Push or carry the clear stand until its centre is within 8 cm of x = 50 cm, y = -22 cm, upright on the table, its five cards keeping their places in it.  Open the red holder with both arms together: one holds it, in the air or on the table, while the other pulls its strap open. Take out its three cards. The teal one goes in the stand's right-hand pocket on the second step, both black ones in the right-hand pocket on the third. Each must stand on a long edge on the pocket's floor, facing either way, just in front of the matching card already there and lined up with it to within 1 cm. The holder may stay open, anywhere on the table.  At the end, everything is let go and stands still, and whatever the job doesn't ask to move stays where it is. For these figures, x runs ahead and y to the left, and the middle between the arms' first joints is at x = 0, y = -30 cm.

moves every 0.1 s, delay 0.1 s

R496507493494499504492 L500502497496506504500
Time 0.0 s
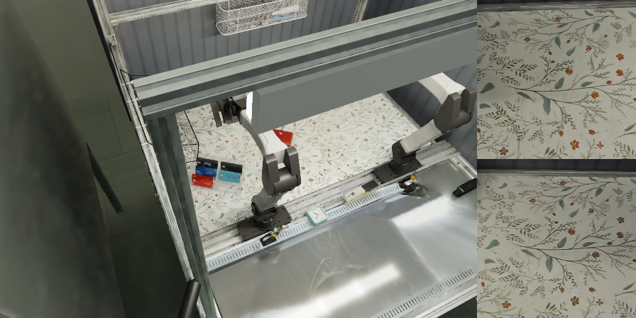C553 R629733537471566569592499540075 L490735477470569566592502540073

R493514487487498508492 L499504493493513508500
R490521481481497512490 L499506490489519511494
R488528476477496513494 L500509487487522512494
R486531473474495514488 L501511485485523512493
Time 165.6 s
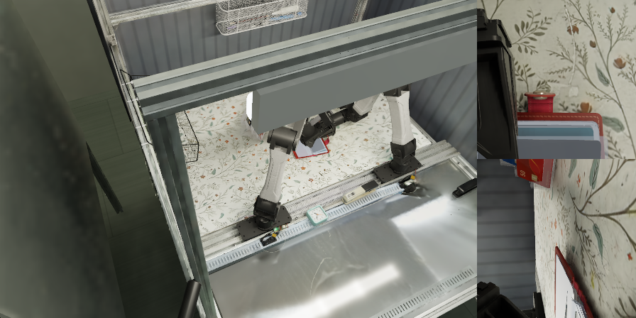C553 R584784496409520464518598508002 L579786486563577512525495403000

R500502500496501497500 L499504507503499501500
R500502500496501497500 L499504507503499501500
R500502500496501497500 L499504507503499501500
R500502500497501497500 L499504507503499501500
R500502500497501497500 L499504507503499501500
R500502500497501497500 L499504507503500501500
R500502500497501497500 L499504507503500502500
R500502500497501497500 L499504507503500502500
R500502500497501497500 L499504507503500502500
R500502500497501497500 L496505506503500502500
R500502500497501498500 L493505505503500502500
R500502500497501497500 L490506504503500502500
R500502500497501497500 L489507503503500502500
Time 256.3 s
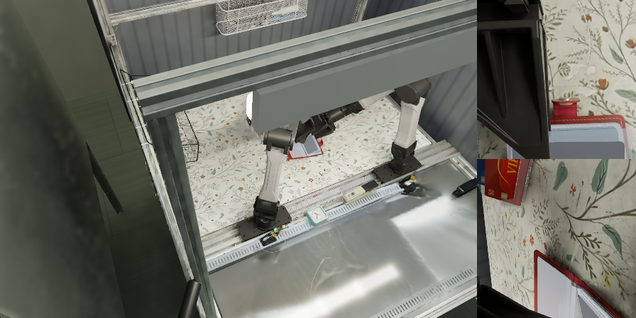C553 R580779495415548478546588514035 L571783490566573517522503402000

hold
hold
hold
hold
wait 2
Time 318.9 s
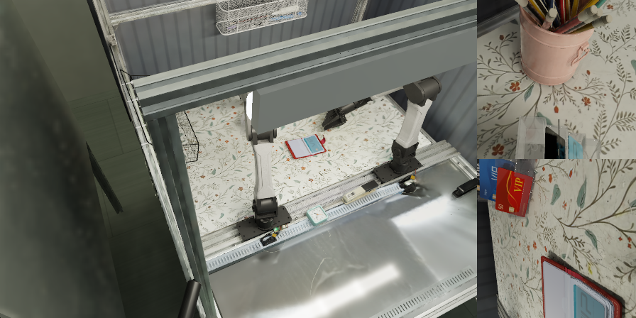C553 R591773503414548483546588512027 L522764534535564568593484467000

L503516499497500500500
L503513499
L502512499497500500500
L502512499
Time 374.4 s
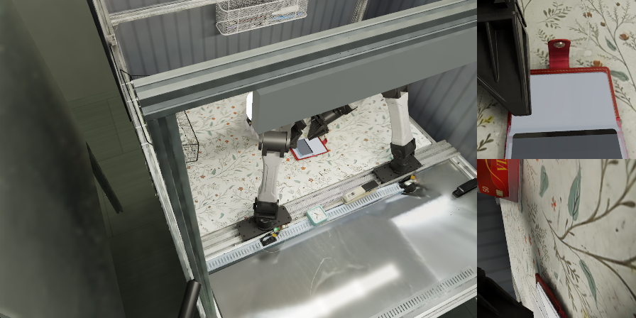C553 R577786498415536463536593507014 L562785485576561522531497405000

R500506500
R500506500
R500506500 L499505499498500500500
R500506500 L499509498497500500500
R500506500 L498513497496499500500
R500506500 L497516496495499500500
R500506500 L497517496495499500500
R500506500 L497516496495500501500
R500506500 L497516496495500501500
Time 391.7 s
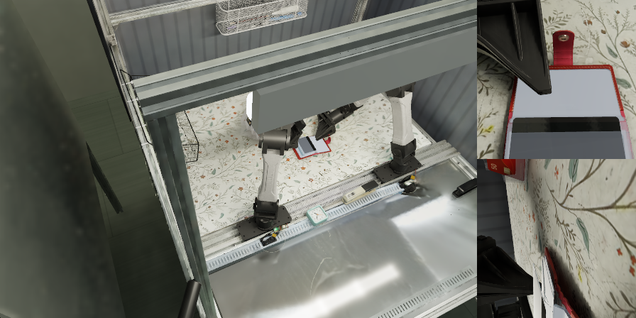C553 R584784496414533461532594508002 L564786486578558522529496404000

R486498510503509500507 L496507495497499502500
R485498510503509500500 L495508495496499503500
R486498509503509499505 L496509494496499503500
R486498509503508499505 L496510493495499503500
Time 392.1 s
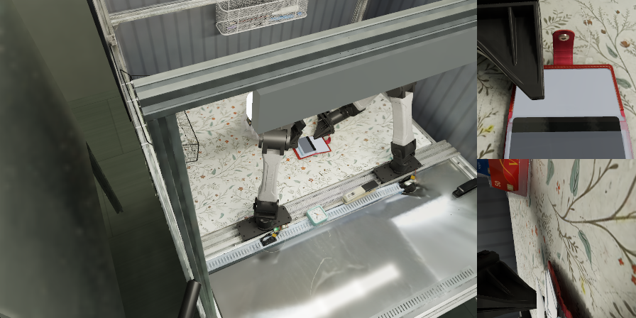C553 R582784497411533468533594506009 L564786486578558522529496404000

R489498508503506499500 L495509494496499503500
R492499507502505499500 L495510495496498503500
R495500505501504499500 L496509495496499503500
R496500503501503499500 L496509494496499503500
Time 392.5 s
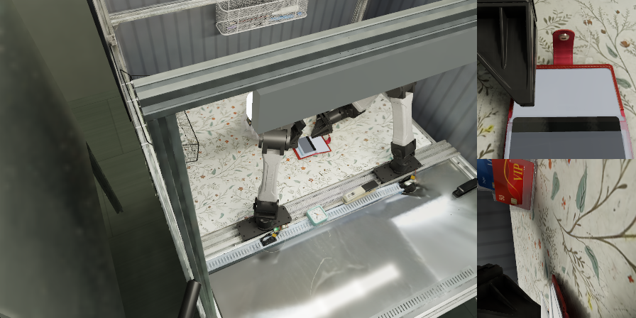C553 R580783499410533472532594507012 L564786486578558522529496404000

R497501502 L496510494495499503500
R497501502 L496509495496499503500
R497501501 L496509495496499503500
L495509495496499503500
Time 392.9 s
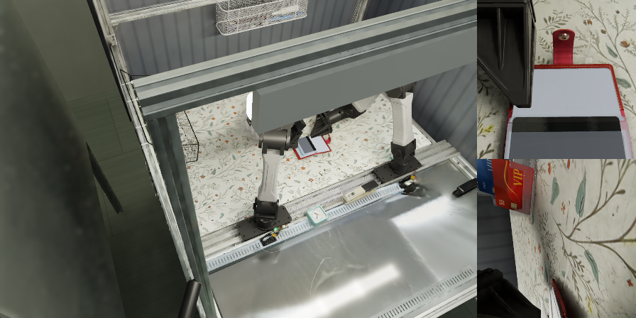C553 R579784499410533473533594506012 L564786486578558522529496404000

L496509495496499503500
L496509495496499503500
L496509495496499503500
L496509495496498503500
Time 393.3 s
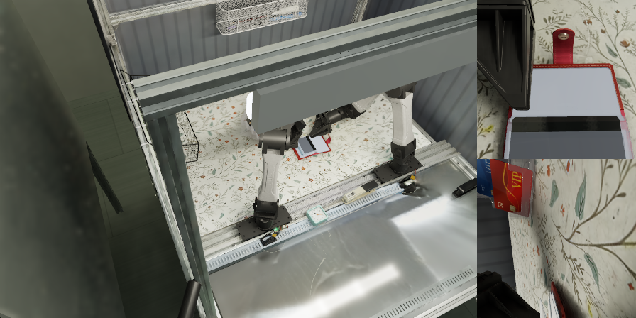C553 R579784499410534474534594507012 L564786486578558522529496404000

L496509495496498503500
R498499499499496499500 L496509495496499503500
R495499498498493499500 L495509495496498503500
R495499499498493500500 L495509495496498503500
R497499499498494501500 L496509495496499503500
R501503496497496500500 L496509495496499503500
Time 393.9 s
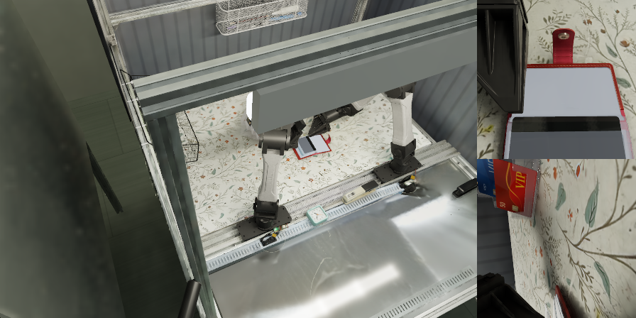C553 R577782500411535472533594509012 L564786486578558522529496404000

R502505495496497499500 L496509495496499503500
R501504497497497500500 L496509495496498503500
R501504497497497500500 L496509495496498503500
R501504498498498500500 L496509495496498503500
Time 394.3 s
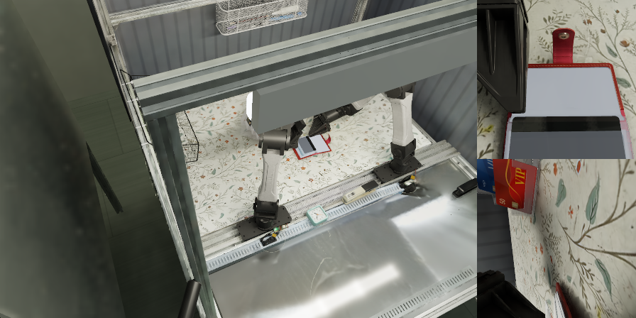C553 R577783499411535470534594508012 L564786486578558522529496404000

R501503499 L495509495496498503500
L495509495496498503500
L495509495496498503500
L496509495496499503500
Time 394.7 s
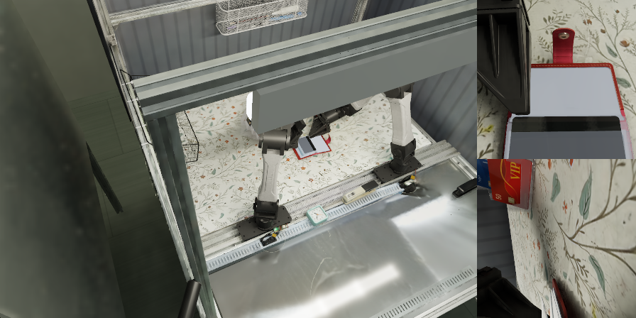C553 R578784499412534468534594507012 L564786486578558522529496404000

L496509495496499503500
L496509495496499503500
R498500498500499500500 L496509495496498503500
R497500495 L496509495496498503500
R496500492500497500500 L496509495496498503500
R496500490500497500500 L495509495496498503500
R496500490500497500500 L495509495496498503500
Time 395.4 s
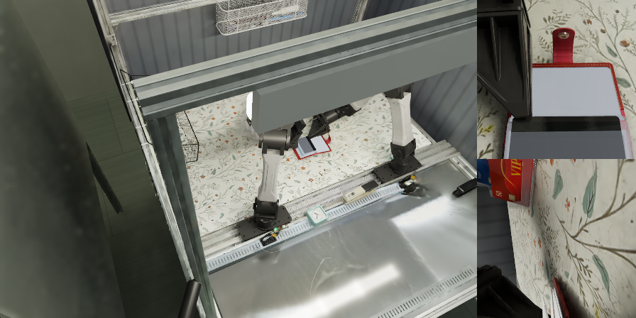C553 R577783497412534466534594508012 L564786486578558522529496404000

R496500490500497500500 L495509495496498503500
R497500493 L496509495496499503500
R497500493500498500500 L496509495496499503500
R497500492500498500500 L496509495496499503500
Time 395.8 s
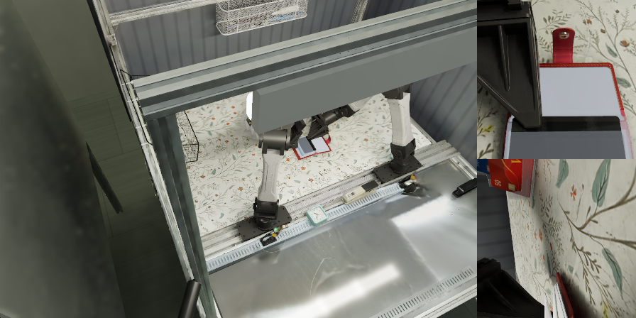C553 R576783495413534464533594508012 L564786486578558522529496404000

R497500493 L496509495496498503500
R498500495 L496509495496498503500
R499500498 L496509495496498503500
L495509495496498503500
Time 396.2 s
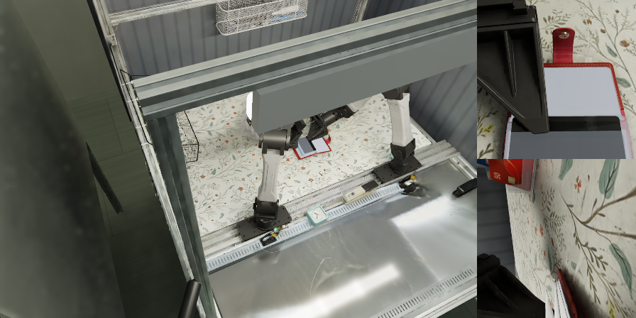C553 R575783493414534462533594509012 L564786486578558522529496404000

L495509495496498503500
L495509495496498503500
L496509495496499503500
L496509495496499503500
L496509495496499503500
L496509495496498503500
L496509495496498503500
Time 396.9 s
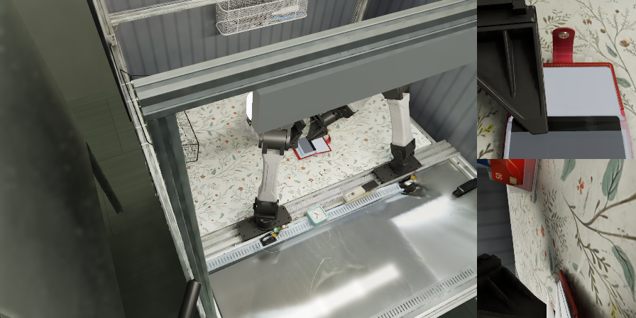C553 R575783493414534463533594510012 L564786486578558522529496404000

L496509495496498503500
L495509495496498503500
L495509495496498503500
R502502500 L495510495496498503500
R502502501499500501500 L495511494495498504500
R502502501499500501489 L494512493495498504500
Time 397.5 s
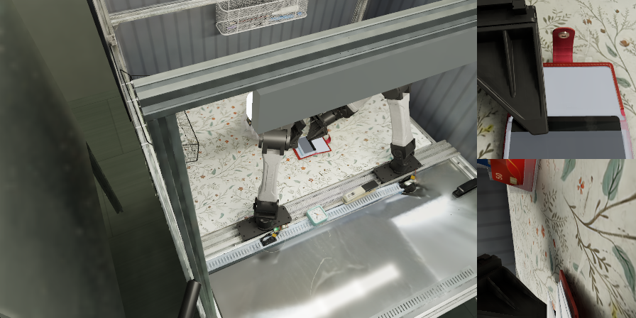C553 R575783493414534463533594509012 L564786486578558522529496404000

R502501501499500501489 L494513493494498505500
L494512493494498505500
R502502500 L494512493495498504500
R502502499 L493512494495498504500
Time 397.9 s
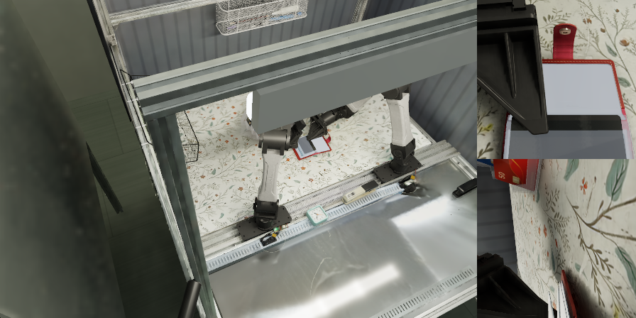C553 R574783493413533462531594510002 L564786486578559521529496404000

R501502499 L493512494495498504500
R501502499 L494512493495498504500
R501502499 L495512493495498504500
R501502499 L495512493495498504500
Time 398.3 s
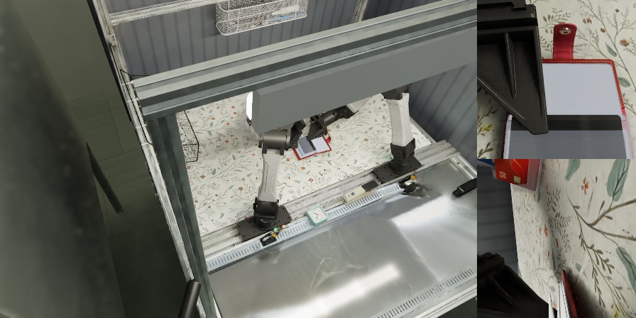C553 R574783493413532462531595510002 L564786486578559521529496404000

R501502499 L494512493495498504500
R501502499 L494512493495498504500
R501502499 L494512493495498504500
R501502499 L494512493495498504500
R501502499 L494512494495498504500
R501502499 L494512493495498504500
R501502499 L494512493495498504500
R501501499 L494512493495498504500
R503501500499500501499 L494512493495498504500
R505501501499500502499 L494512493495498504500
R507500501 L494512493495498504500
R508499502 L494512493495498504500
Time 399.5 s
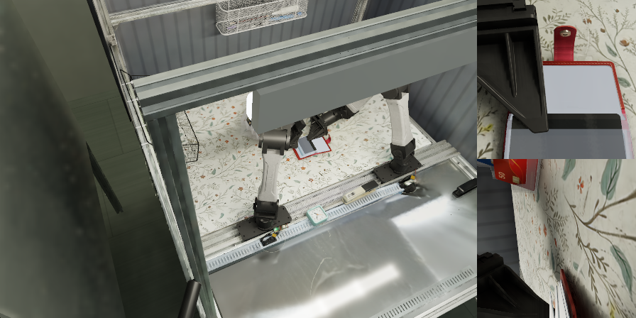C553 R575784493413532462531595508002 L564786486578558521529496404000

R508495503500499503499 L494513493495498505500
R510495503501499503499 L494513493495498505500
R511495504501499503499 L494513493495498505500
R512494506502500503499 L493513493495498505500
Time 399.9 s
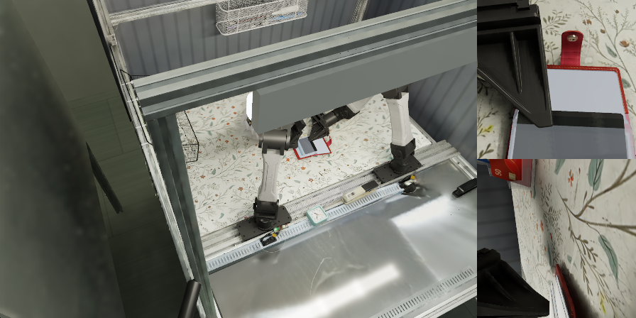C553 R577784493413531461531595506002 L564786486578558521529496404000

R512494508502500503499 L493513493495498504500
R512493509503501502499 L493512493495498504500
R508493509505501502499 L496508495496498502500
R504494509505501502499 L497508495496499502500
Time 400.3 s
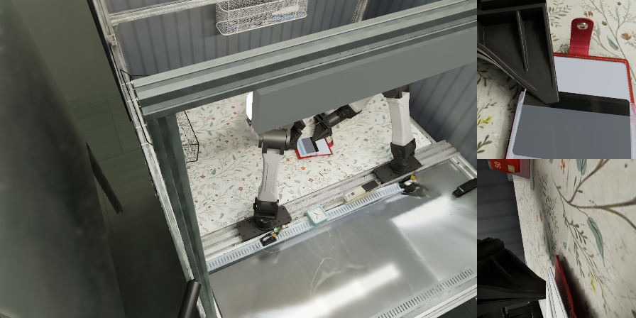C553 R581784493414529459530595503002 L563788486577560521530495405000

R501494509506501502499 L497508495497499502500
R499495508506501502499 L497507495497499502500
R498494508506502502499 L497507495497499502500
R498495508506502501499 L497507495497499502500
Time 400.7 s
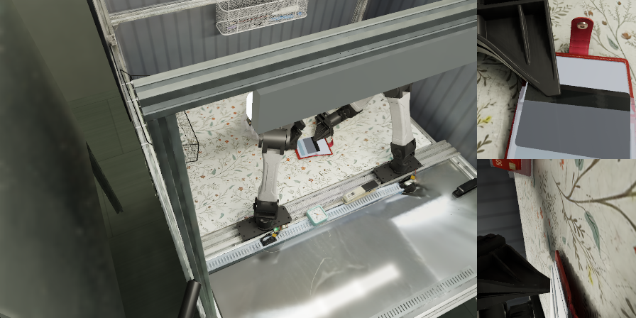C553 R582784493414528458530595503001 L563788486577560521530495405000

R498495508506502501500 L497507495497499502500
R497495508506501502500 L497507496497499502500
R497497508505501502500 L497507496497499502500
R497498507504501501500 L498506496497499502500
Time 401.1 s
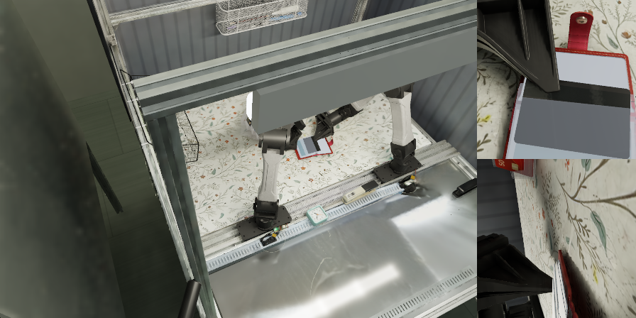C553 R582783493413529459530595505001 L563788485577561521530494405000

R497498507504501501500 L498506496497499502500
R497498506503501501500 L498506496497499502500
R497499505 L497506497497499502500
R497499505 L497506497497499502500
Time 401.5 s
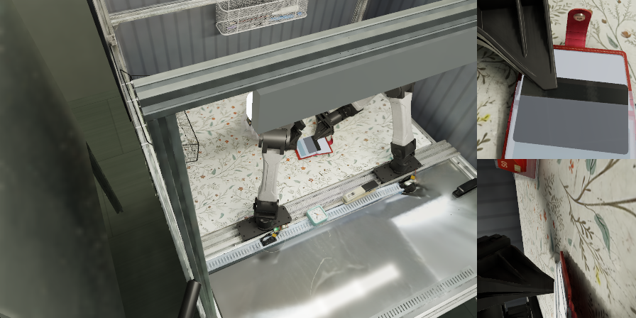C553 R582782494413529460529595506000 L563788485577561521530494405000

R497499504 L497506497498499502500
R498499503 L497506497498499502500
R499500502 L497506497498499502500
R499500502 L497506497498499502500
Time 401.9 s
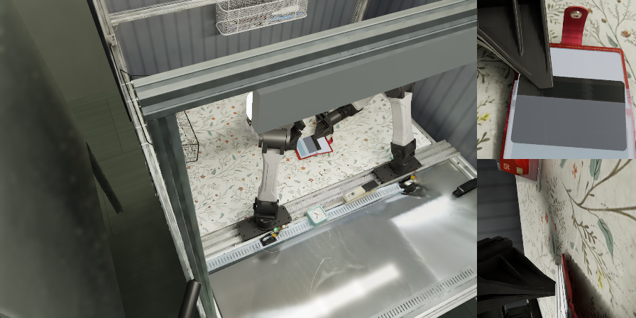C553 R581782494413529460529596507000 L563788485577561520530494405000

L498505497498499502500
L498505497498499502500
L497505498498499502500
L497505498
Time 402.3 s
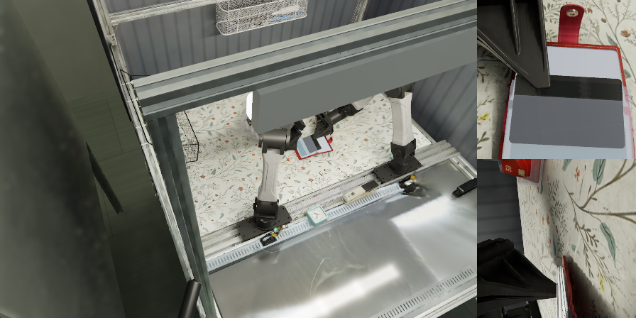C553 R581782495413529461528596508000 L563788485577561520530494405000

L498505498
L498505498
L497505498
R500502499 L497507497497499502500
R500503499 L496510497497498502500
R500503499 L496512496496498502500
R500503499 L496514495495498502500
R500503499 L496514495495499502500
R500503499 L496513495496499502500
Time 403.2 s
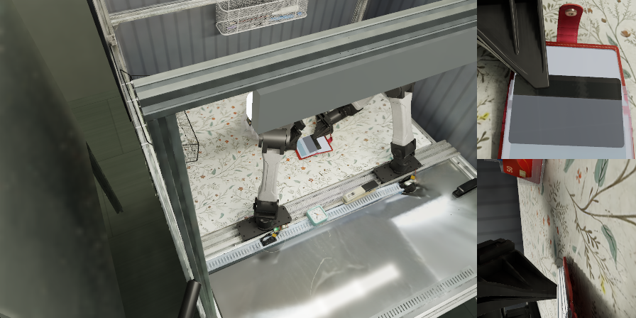C553 R581782495413529461528596508000 L563788485577560520530493405000

R501503499 L496513495496498503500
R501503499 L496513495496498503500
R501503499 L495513496496498503500
R501503499 L495513495496498503500
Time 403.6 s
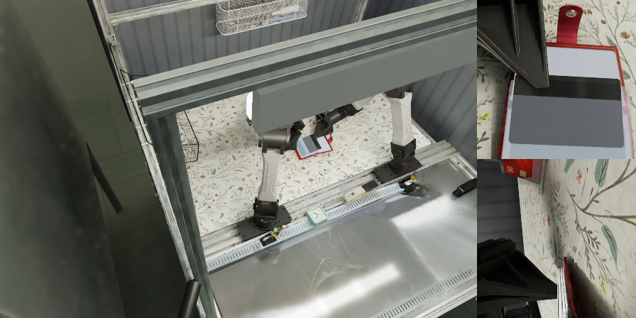C553 R581782495413528461527596508000 L563788485577560520530493405000

R501503499 L496513495496498503500
R500503499 L496513495496499503500
R500502499 L496514495496498503500
R500502499 L495513496496498503500
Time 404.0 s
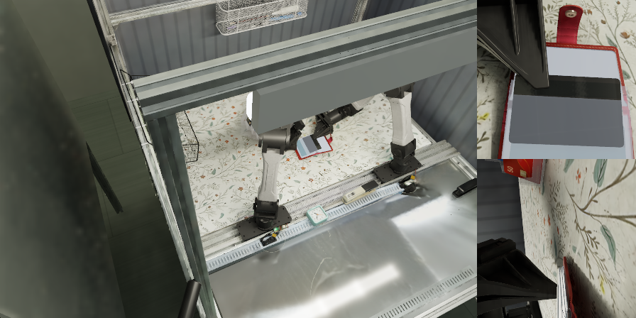C553 R581782495412528460527596508000 L563788485577560520530493405000

R500502499 L496513495496498503500
R500502499 L495513495496498503500
R500502499 L496513495496498503500
R500502499 L495513495496498503500
R500502499 L496513495496498503500
R504502500 L495513495496498503500
R507502501 L496513495496498503500
R510501502 L495513495496498504500
R512501502 L496513495496498503500
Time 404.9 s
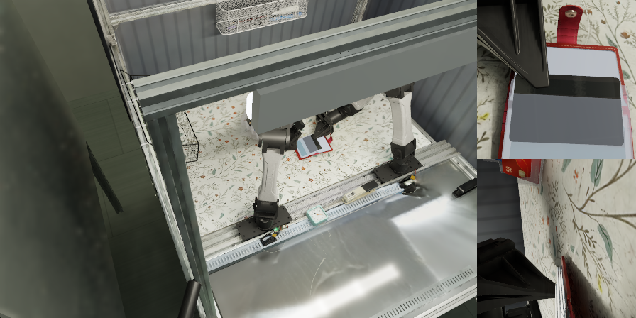C553 R581782495413528461528596508000 L563788485577560520530493405000

R514500502 L495513496496498503500
R516499503 L495513495496498504500
R517497503 L495514496496499504500
R518496502 L495514496496498504500
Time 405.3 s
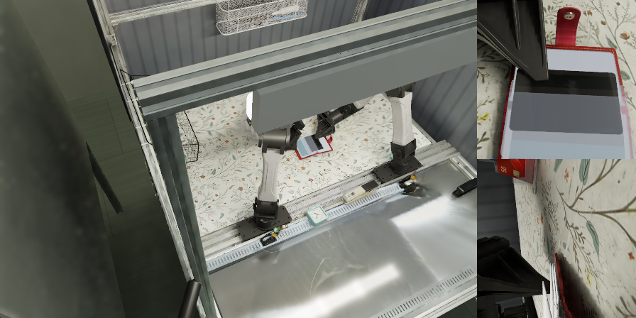C553 R584784496413530461529595508002 L563788485578560520530492405000

R517494501 L495514495496498504500
R516493500 L495514495497498504500
R513491499 L495514495497498504500
R512491499 L495514495497498504500
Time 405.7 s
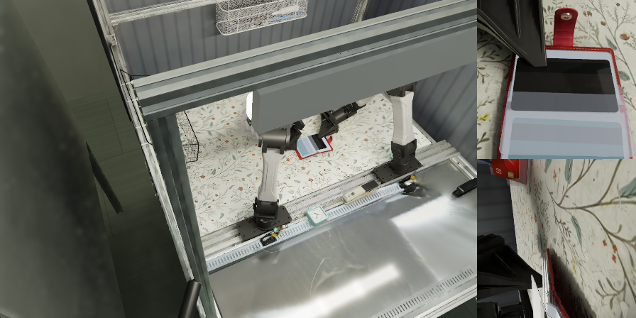C553 R588784498413531462530595508002 L563788485578560520530492405000

R511490498499499503498 L495514495496498504500
R511490497499499503498 L495514494496498504500
R509490497499499503498 L495514494496498504500
R506490496498499503498 L495514495496498504500
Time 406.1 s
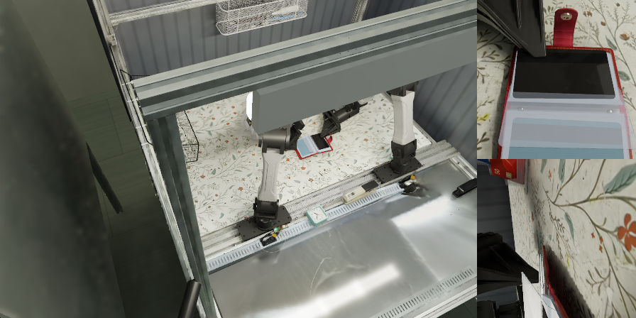C553 R591784499413532463531595509002 L563788485578560520530492405000

R503489495498498503498 L495514495496499504500
R502489495498498503498 L495514495496498504500
R502489494498499503498 L495514495497499504500
R502489494498499503498 L495514495497499504500
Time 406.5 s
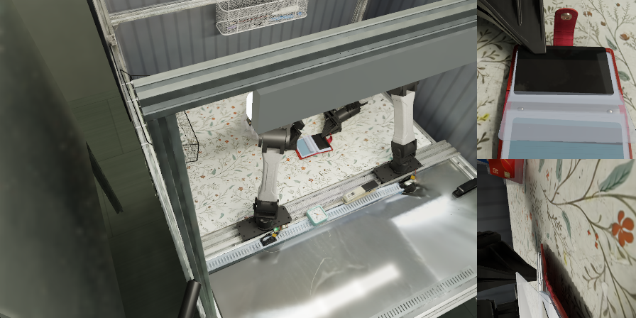C553 R591785499413532462531595509002 L563788485578560520530492405000

R502489494498499503498 L495514495497499504500
R501490495498499503498 L495514495497498504500
R501491495498499503498 L495514495497498504500
R501494495498499503499 L495513495497499504500
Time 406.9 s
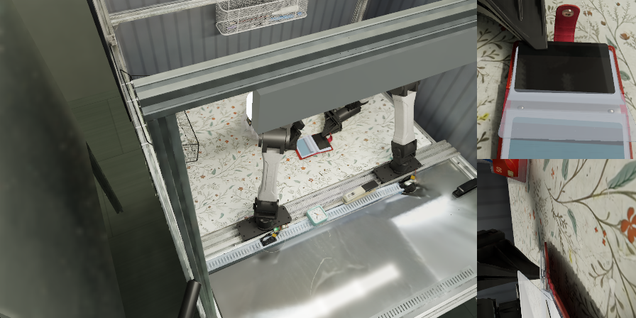C553 R592783499413532462531595509002 L563788485578560520530492405000

R500495496498499503499 L495513495496499504500
R499496498 L495513495496499504500
R498497499 L495513495497498504500
R499498500 L495513495497498504500
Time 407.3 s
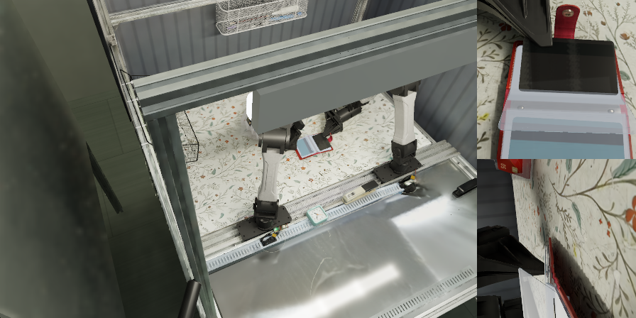C553 R592782498413530461529595508000 L563788485578560520530492405000

L495513495497498504500
L495513495497499504500
L495514495496499504500
L495514495497499504500
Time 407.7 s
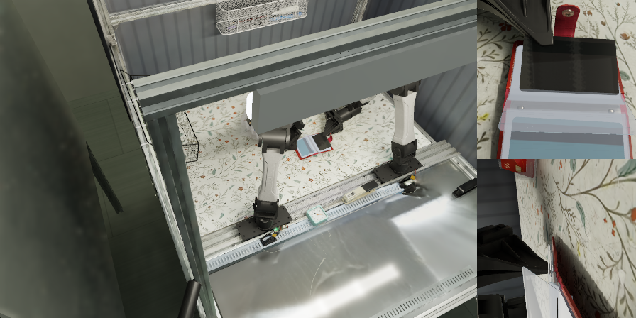C553 R592782498413529461528596507000 L563788485578560520530492405000

R503499502 L495513495497498504500
R506498503 L495513495497498504500
R507491503500501501500 L495513495497498504500
R507484505500503501500 L495513495497499504500
R504476505501504503500 L495510496498499504500
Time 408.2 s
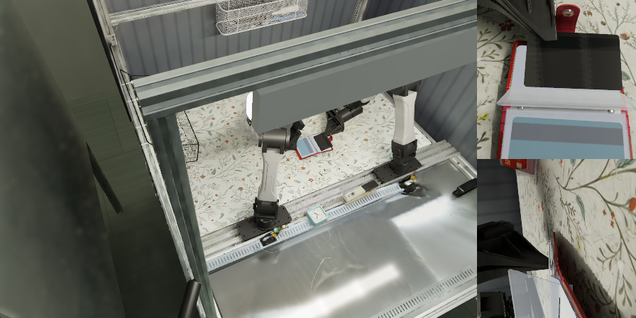C553 R594780498412528461528596506000 L563788485578560520530492405000

R501470503501505505500 L495506497499498504500
R498467498499507506500 L495502499500498504500
R494466497497508507500 L495498500502498504500
R490464499497510509500 L496491503504498503500
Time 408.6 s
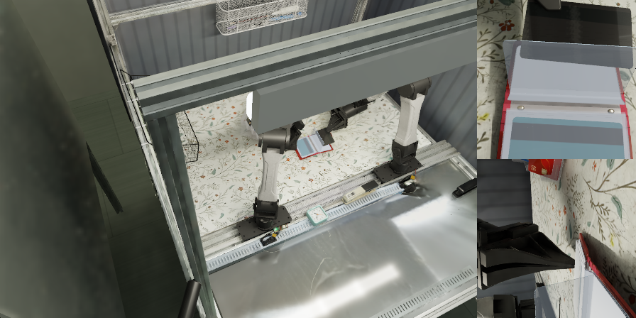C553 R594773497409526466525597507000 L563788485578560520530492405000

R487461502498511510500 L496484505506498503500
R485459503499511511500 L497474508509499502500
R483455503500511511500 L500464511512500500500
R483454504500512511500 L503464513513500498500
